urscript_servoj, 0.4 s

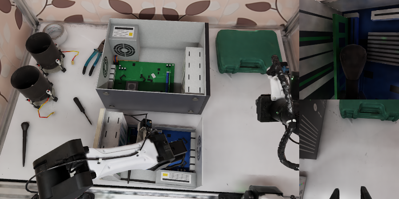R joints -2 60 66 -61 -2 -3, 267 -307 229, 57 3 -82, 4 -100 -1, 24. L joints -70 110 70 -69 -25 -65, 164 81 38, 28 41 -87, -7 -89 -45, 12. Camera -3 1 857, 41 2 -91, 0 -100 -2
servoj([-0.0264, 1.0500, 1.1444, -1.0575, -0.0411, -0.0564]) # right
rq_move(189) # right
servoj([-1.2158, 1.9156, 1.2265, -1.2107, -0.4307, -1.1258]) # left
rq_move(222) # left

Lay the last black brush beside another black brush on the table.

rq_move(188) # right
servoj([-1.2268, 1.9083, 1.3749, -1.3578, -0.4244, -1.1351]) # left
rq_move(255) # left
